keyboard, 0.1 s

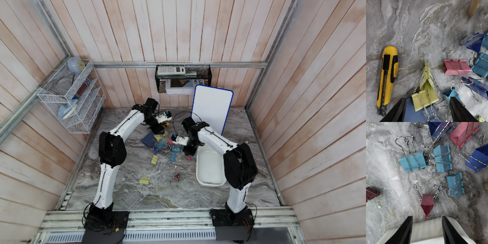R 30 802 437, -21 97 7, 35 1 94, 45. L -140 803 594, 36 92 17, 46 -1 -89, 57. Camera 895, 0 78 63, 100 0 0

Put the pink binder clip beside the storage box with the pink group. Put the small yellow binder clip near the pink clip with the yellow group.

R> a2 f10 w1 L> d1 f9 w1 x1
